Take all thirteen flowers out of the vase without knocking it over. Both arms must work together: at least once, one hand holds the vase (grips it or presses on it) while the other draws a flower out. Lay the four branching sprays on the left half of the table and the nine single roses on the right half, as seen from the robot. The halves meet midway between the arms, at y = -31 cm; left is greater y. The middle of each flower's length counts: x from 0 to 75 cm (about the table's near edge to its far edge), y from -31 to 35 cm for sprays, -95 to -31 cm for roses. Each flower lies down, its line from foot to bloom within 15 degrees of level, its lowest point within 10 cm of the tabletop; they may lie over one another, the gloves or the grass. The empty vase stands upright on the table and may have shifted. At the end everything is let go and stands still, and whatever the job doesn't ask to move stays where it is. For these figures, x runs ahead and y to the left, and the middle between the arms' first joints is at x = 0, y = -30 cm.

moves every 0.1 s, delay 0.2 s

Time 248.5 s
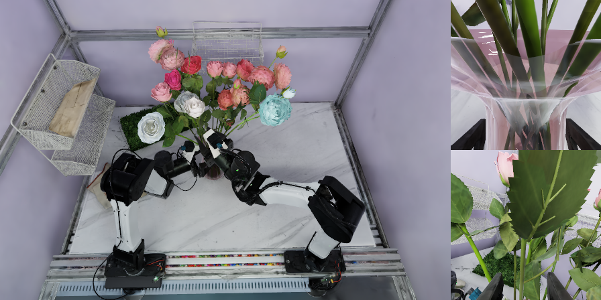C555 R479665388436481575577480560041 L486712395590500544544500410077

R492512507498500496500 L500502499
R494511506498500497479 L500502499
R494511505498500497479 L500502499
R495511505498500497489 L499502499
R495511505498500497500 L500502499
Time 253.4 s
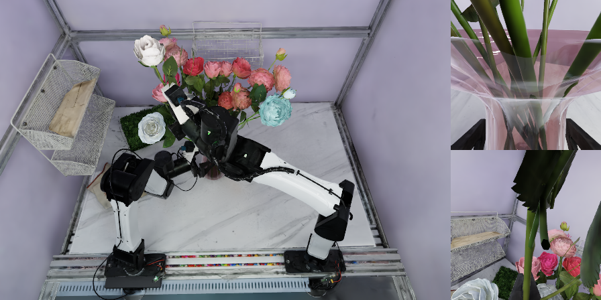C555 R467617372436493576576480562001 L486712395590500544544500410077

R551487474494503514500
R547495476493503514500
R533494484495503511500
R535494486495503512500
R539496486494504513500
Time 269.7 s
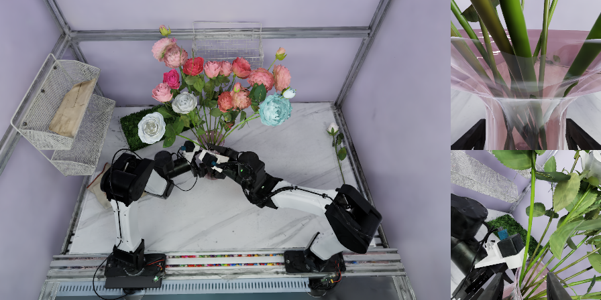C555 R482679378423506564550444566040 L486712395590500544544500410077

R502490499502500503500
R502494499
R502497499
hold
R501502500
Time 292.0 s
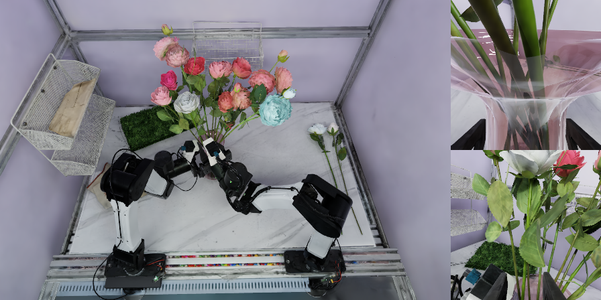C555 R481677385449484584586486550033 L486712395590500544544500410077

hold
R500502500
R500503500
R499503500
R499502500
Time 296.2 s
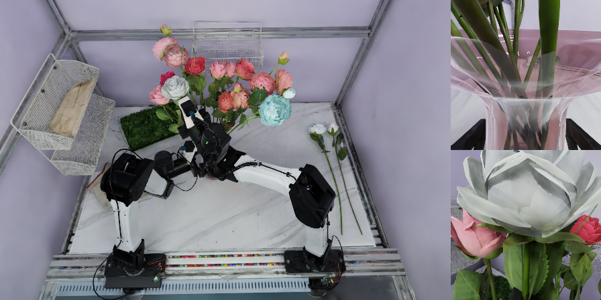C555 R465644398449477583586486549001 L486712395590500544544500410077

R509430479506501506500
R505430483504502503500
R503436485503502501500
R500450489501502498500
R494465494498502495500
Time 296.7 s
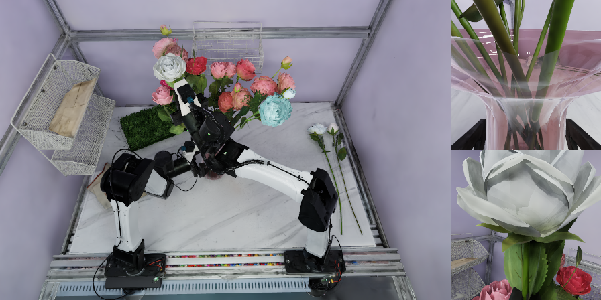C555 R466615391451463579587492549001 L486712395590500544544500410077

R490492499496502492500
R488511502496502491500
R490521503496502491500
R492517502497502493500
R495512500498502495500
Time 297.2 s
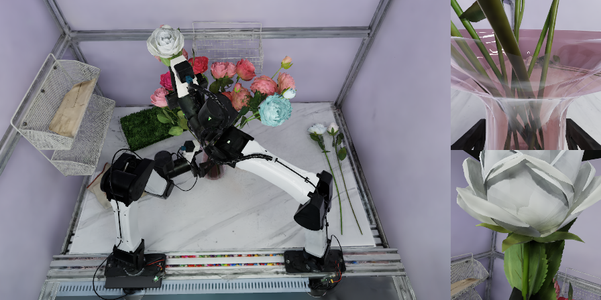C555 R466603389452462579587492549001 L486712395590500544544500410077

R497509499499502496500
R497507499499502497500
R498506500
R499505501
R499504501
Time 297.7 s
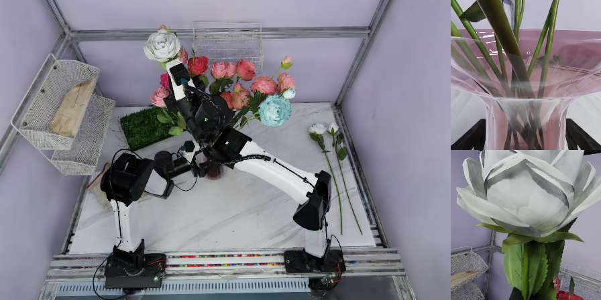C555 R465605389452465580587489548001 L486712395590500544544500410077

R499502501
hold
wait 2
R500502490495498500500
R500505481490497499500
R502512469487494500500
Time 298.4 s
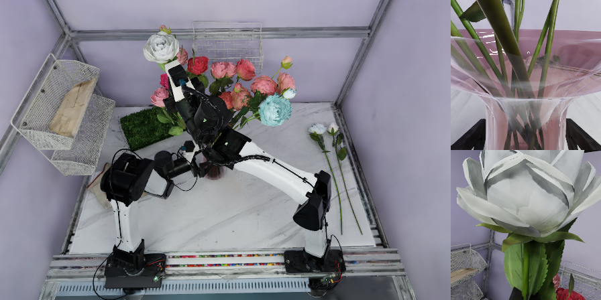C555 R465607389452467581587488547001 L486712395590500544544500410077

R510514461487493502500
R519508461488494504500
R524503463489495508500
R524503464489495509500
R522511464488495509500
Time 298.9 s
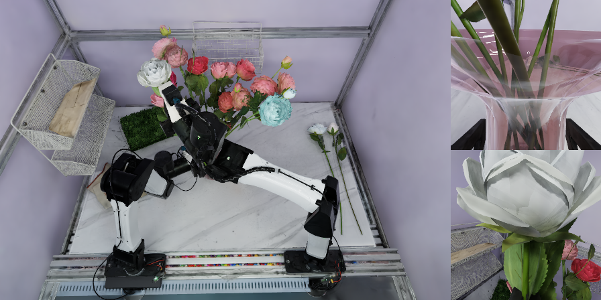C555 R462618377443484581582491556001 L486712395590500544544500410077

R517505476491496508500
R518506477490497508500
R520509477489497509500
R522516470487496509500
R520505477491497509500
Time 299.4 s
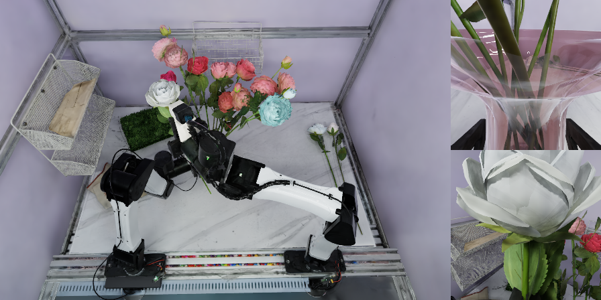C555 R466630364438495578578502562000 L486712395590500544544500410077

R521504479490499510500
R522509480489500510500
R524519475486499510500
R521510482490499509500
R522509485489501510500
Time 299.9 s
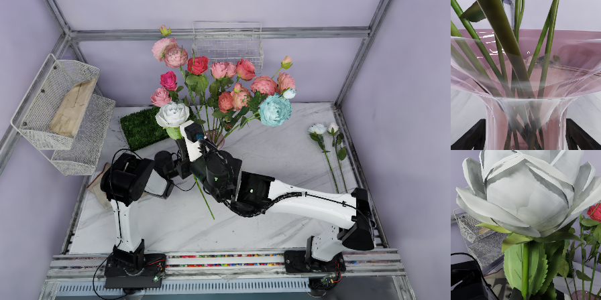C555 R470639355435502576576512564000 L486712395590500544544500410077

R524512486487501511500
R527521481485501510500
R522512487488501509500
R524512490488503509500
R525516491486504510500
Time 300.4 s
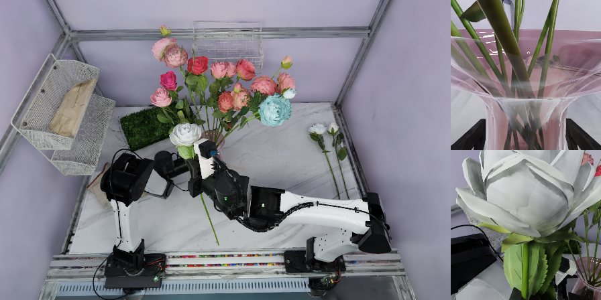C555 R476649348434510574574524562000 L486712395590500544544500410077

R529526489484504509500
R532528491483505509500
R534528495482506509500
R534527497482507508500
R534527500482508507500
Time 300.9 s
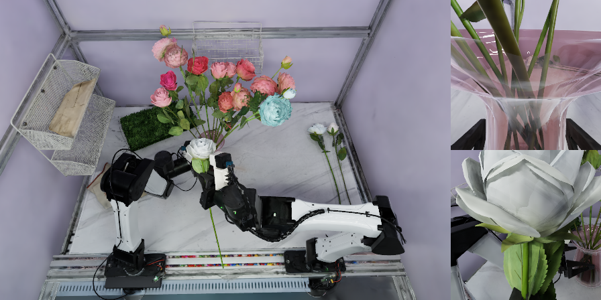C555 R485663344436522574575539553000 L486712395590500544544500410077

R535529503482509506500
R536531505482509506500
R537531509483509505500
R537530511483509504500
R536528512483509503500
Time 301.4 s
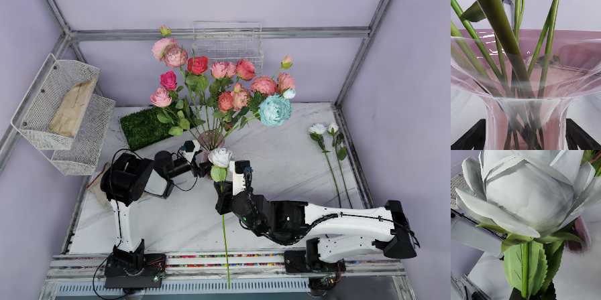C555 R497676345443535574578550536000 L486712395590500544544500410077

R525519506487506503500
R525519508487505502500
R527521511487506502500
R533525515486507501500
R524517508489505501500
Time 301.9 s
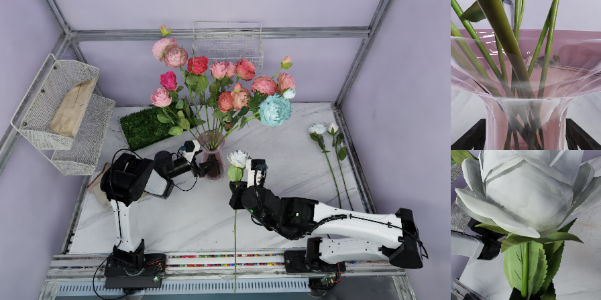C555 R507684350450546573581554521000 L486712395590500544544500410077

R523516508489503501500
R524517511489503500500
R530519515489505500500
R531520516489504498500
R529520515489503497500
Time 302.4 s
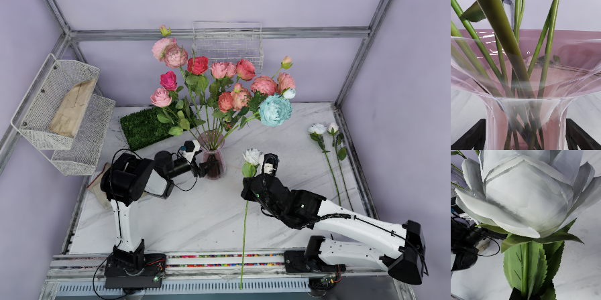C555 R518693358460558571584554504000 L486712395590500544544500410077

R525516513491501497500
R524517514491500496500
R525519516491500496500
R524518516491500496500
R524516517492499495500
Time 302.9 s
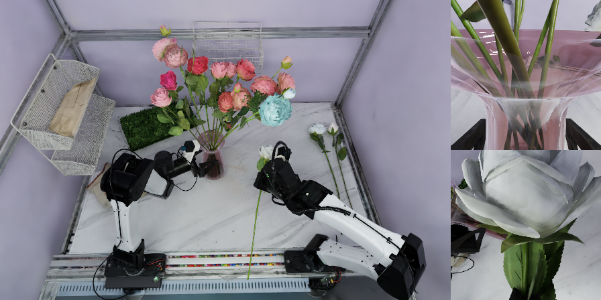C555 R531700366469568566586549489000 L486712395590500544544500410077

R524514518493498495500
R525511521493499495500
R526507525495499495500
R525503527496498495500
R526502528497497495500
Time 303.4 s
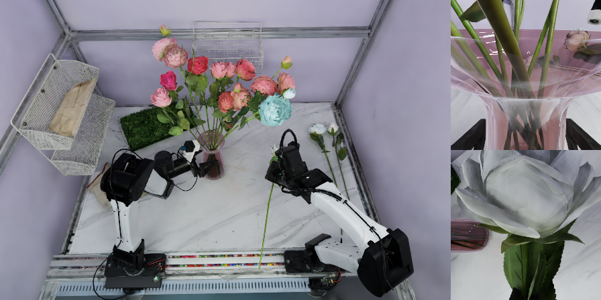C555 R543710375480580557589539478000 L486712395590500544544500410077

R517497519499496497500
R517497519500496496500
R521498522500496495500
R527501529498497494500
R521499522499497496500
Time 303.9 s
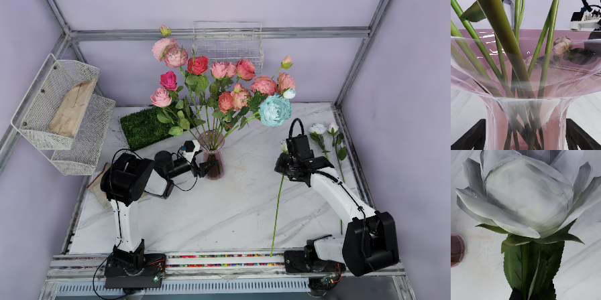C555 R553714383485584552592531476000 L486712395590500544544500410077

R520499521500496495500
R523499522500495495500
R529502528500495493500
R523500522500496495500
R522500520501495495500
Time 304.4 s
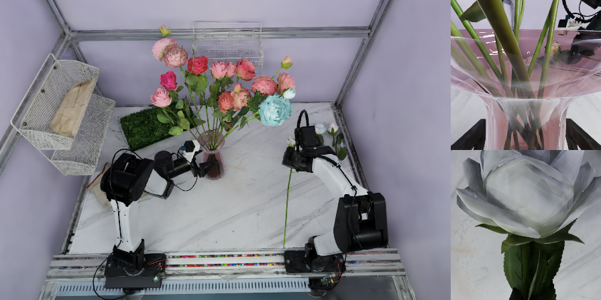C555 R564719392492588546594521475000 L486712395590500544544500410077

R525499524502494494500
R532503529501493493500
R525500523502495495500
R524502521503493495500
R526503522503492495500
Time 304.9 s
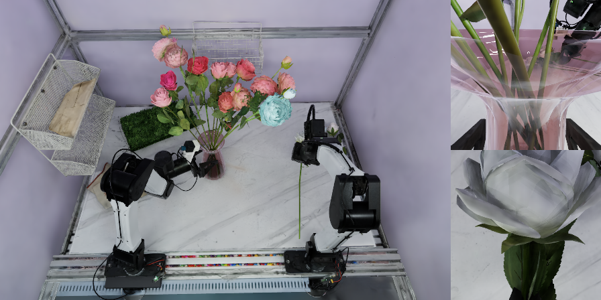C555 R576725399498591541597512478000 L486712395590500544544500410077

R532507527503490494500
R525503523503493495500
R523506519504491496500
R522508518504490496500
R523512519504490497500
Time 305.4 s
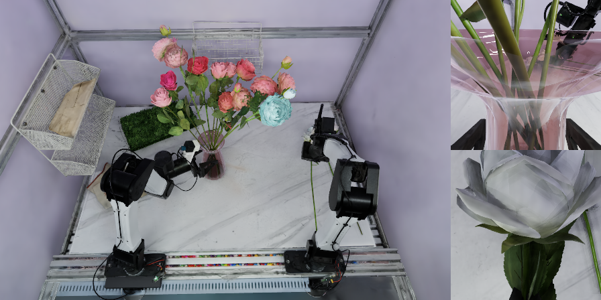C555 R585731403501592539599506485000 L486712395590500544544500410077

R518507516504493498500
R512504514505493499500
R508502514506494499500
R507506512505495500500
R506508509503496500500
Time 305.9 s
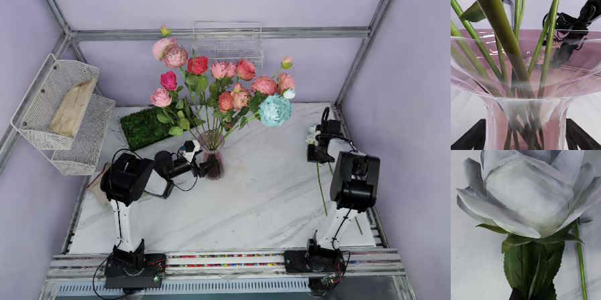C555 R591737407501592540600502493000 L486712395590500544544500410077

R506507506502497501500
R504506504502498501500
R503506504
R502507503
R502509501
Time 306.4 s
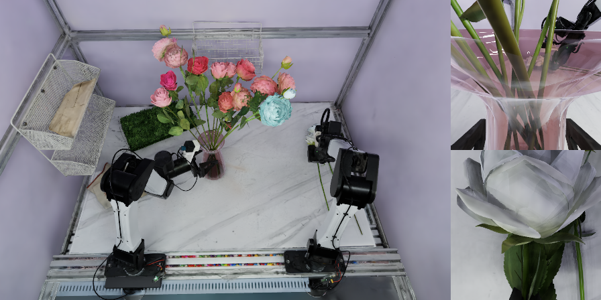C555 R593740409501591541600501497000 L486712395590500544544500410077

R501509500
R501506501
R501502501
hold
hold
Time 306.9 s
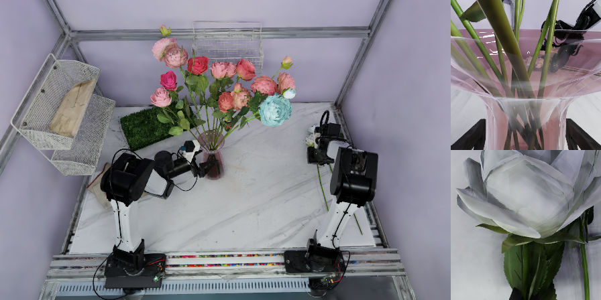C555 R593743409501591541600500497000 L486712395590500544544500410077

hold
hold
hold
hold
hold
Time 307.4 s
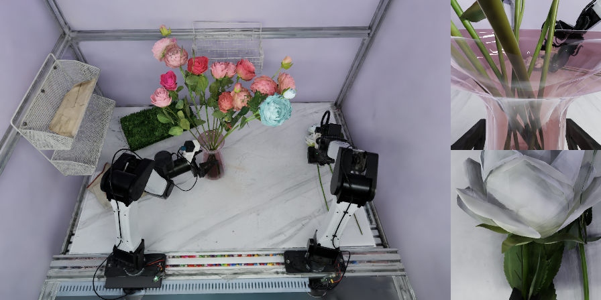C555 R594743409500591542600502497000 L486712395590500544544500410077

hold
hold
hold
R500500500499500500526
R500500500499500500526
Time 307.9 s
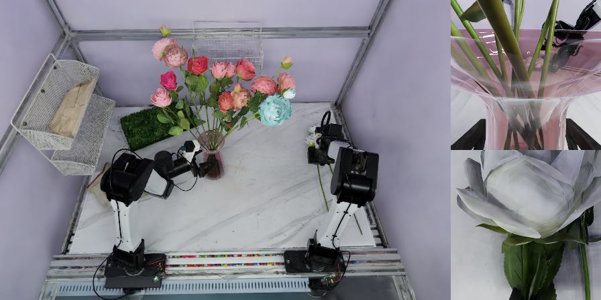C555 R594743409499591542600503497000 L486712395590500544544500410077

R500500500499500500517
hold
hold
hold
R499488495501498500500
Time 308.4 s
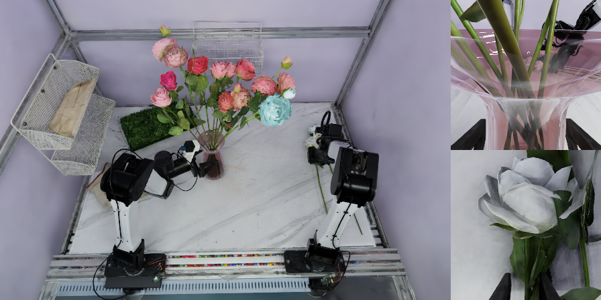C555 R593743409499591542600503497026 L486712395590500544544500410077

R497476491504496500500
R488458483509493500500
R479443476513490501500
R464441474517487501500
R454446475519485502500
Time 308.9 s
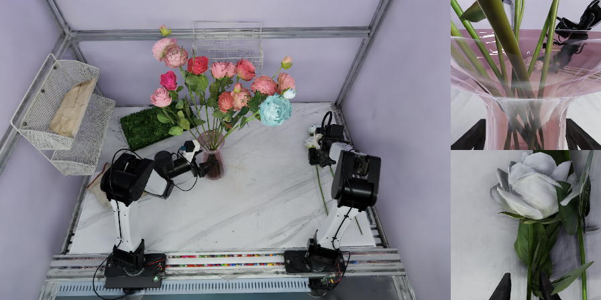C555 R591733403496588548600503503026 L486712395590500544544500410077

R449463478517486502515
R451471485517487502515
R456474490517489502508
R471480496514493502500
R471479498515494502500
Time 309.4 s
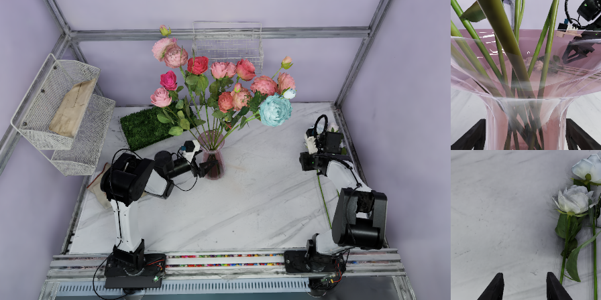C555 R573721393485578561598502522040 L486712395590500544544500410077

R468477498516494502500
R459476494517493503500
R471477497515496502500
R474476499516497502500
R472477499516498502500
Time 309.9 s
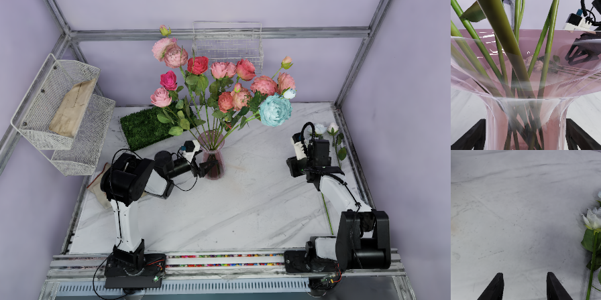C555 R560716390476570568594500533040 L486712395590500544544500410077

R463476495517495503500
R474478498515498503500
R476475500516499503500
R473474499517499503500
R464472496518496504500
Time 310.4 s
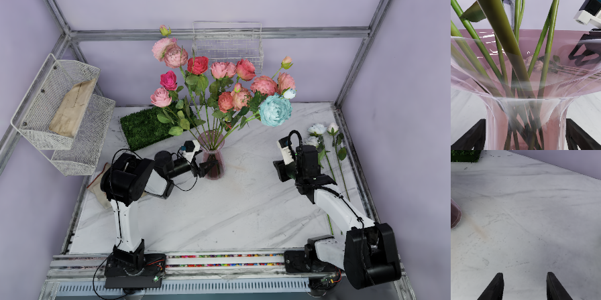C555 R549712387469560574591496541040 L486712395590500544544500410077

R476475499515498504500
R477472501515499505500
R474471500516498505500
R464468496518496506500
R476473498515498506500
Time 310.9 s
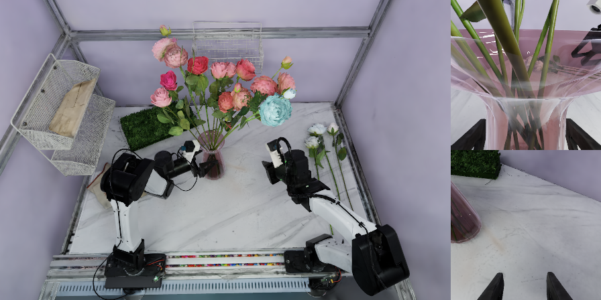C555 R535707385461550577587492549040 L486712395590500544544500410077

R477470500515499506500
R474468500515498506500
R465466497515495506500
R475471500512497506500
R469461502514496506500
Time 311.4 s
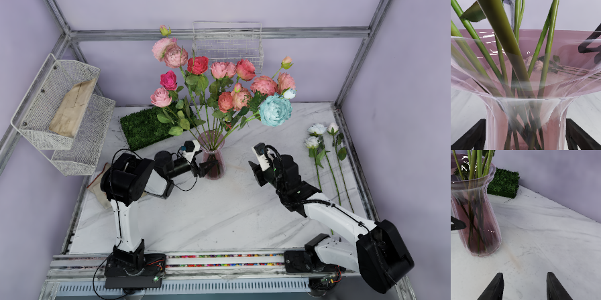C555 R522701381451539578581487557040 L486712395590500544544500410077

R458449502517493507500
R445439501519488507500
R443436502519487507500
R445436505516487506500
R445438505513485505500
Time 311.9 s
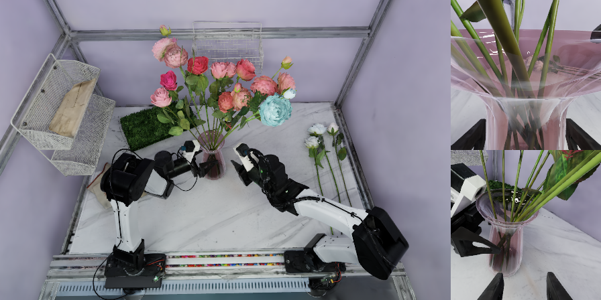C555 R505691380440529574573482566040 L486712395590500544544500410077

R453447506510486503500
R464462503507488501500
R473477501504490500500
R478485499502492499500
R484488498502494500500
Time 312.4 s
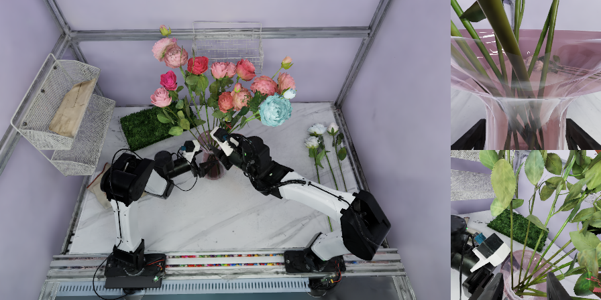C555 R488675385429520567563476574040 L486712395590500544544500410077

R486487499502495501500
R488487500503496502500
R487487501503497502500
R488487502503497502500
R488486502503497503500
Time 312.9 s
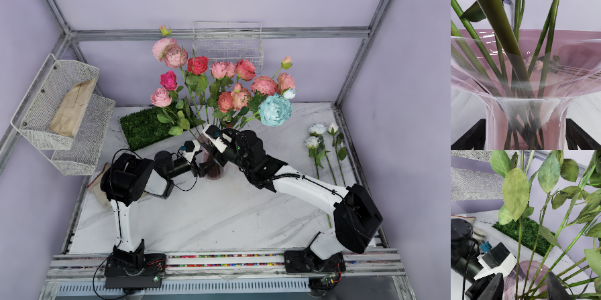C555 R483675386426523563558474577040 L486712395590500544544500410077

R488486502503497503500
R490486501503497503500
R493486500503498503500
R495486499503499503500
R497486499503499503500
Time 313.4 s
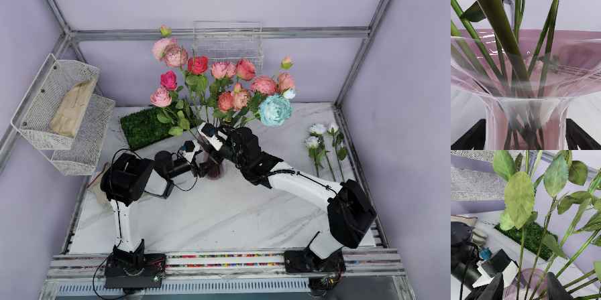C555 R480674387424523561556474579040 L486712395590500544544500410077

R497487499503500503500
R497487499502500503500
R497488499502500503500
R498490499502500503500
R499494499
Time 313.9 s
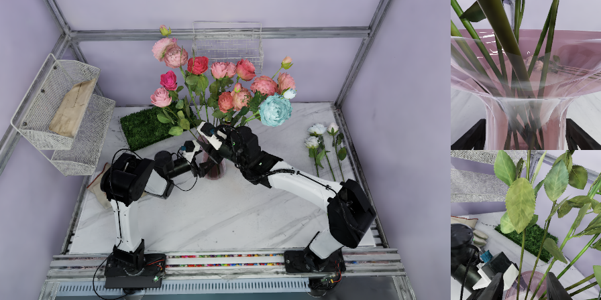C555 R480672387424521561555473579040 L486712395590500544544500410077

R500496500
R500497500
R500498500
hold
hold
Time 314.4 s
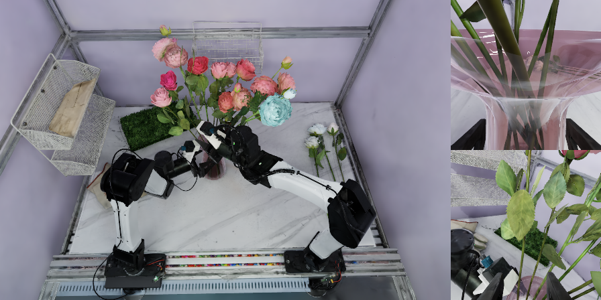C555 R479671387423519561556473579040 L486712395590500544544500410077

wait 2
R501502499
R501502499
R501502499
R501502499
R501502499
R495494501
R488486503498501500500
R476483511498502501500
R468483521497503501500
R477497519496503499500
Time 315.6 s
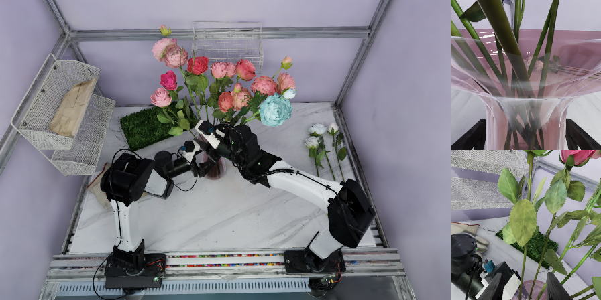C555 R476666387422517560556474579040 L486712395590500544544500410077

R480510521496503497500
R480513521497503497500
R477509523498502498500
R477509522
R484507516
